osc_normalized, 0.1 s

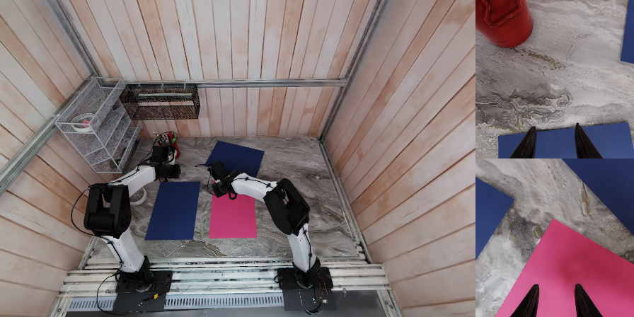R 375 20 57, 45 23 -87, 50 -87 3, 39. L 465 254 76, 56 -6 -82, -10 -100 1, 40. Camera -135 -60 890, 64 0 -77, -2 -100 -1

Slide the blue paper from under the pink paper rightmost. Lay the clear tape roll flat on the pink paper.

[0.044, -0.017, -0.002, 0.004, -0.005, 0.048, 0.15, -0.030, 0.046, 0.004, 0.000, -0.010, 0.015, 0.15]
